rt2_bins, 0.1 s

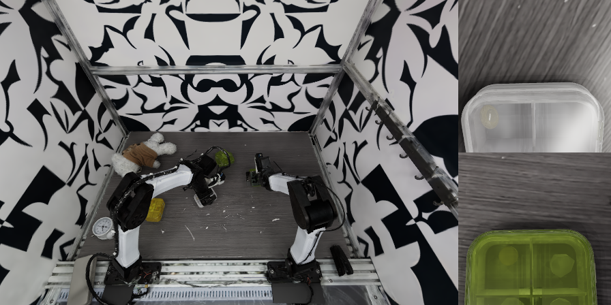R 416 -206 27, 57 6 -82, 11 -99 1, 90. L 316 51 33, 8 -13 -99, -86 -51 0, 89. Camera -117 -53 893, 62 -1 -78, -1 -100 0

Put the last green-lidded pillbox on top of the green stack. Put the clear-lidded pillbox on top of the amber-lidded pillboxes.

0 128 128 127 128 127 128 0 128 128 127 128 128 128 0
